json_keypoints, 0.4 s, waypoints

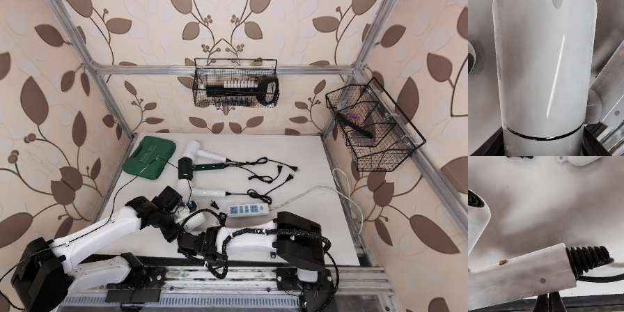R 115 35 56, 38 11 -92, -28 -93 -23, 0. L 165 174 78, 13 -16 -98, -81 -58 -1, 67. Camera -121 -58 878, 63 1 -78, 1 -100 -1
{"right": {"points": [69.2, 22.6, 166.1, 117.8, 44.7, 58.1, 112.2, 26.1, 53.6]}, "left": {"points": [149.4, 193.7, 195.9, 129.3, 148.7, 78.1, 200.3, 199.3, 78.9]}}

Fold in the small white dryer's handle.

{"right": {"points": [95.1, 19.0, 169.4, 143.7, 43.4, 62.0, 138.5, 24.7, 57.2]}, "left": {"points": [148.7, 194.0, 194.1, 144.3, 161.1, 76.5, 182.0, 187.4, 76.7]}}
